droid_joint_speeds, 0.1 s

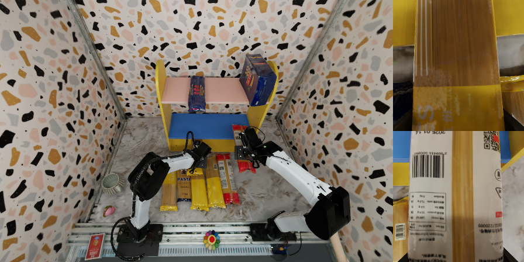R joints 26 80 67 -48 17 24, 326 -199 173, 55 -6 -83, -5 -100 4, 77. L joints -42 112 70 -24 -19 -32, 361 49 26, 50 -3 -87, -9 -100 -3, 81. Camera -126 59 880, 65 -2 -76, -1 -100 1

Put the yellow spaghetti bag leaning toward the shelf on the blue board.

[-0.18, 0.47, 0.38, 0.13, -0.09, -0.13, 0.61, 0.01, -0.04, 0.00, -0.04, 0.00, 0.01, 0.58]
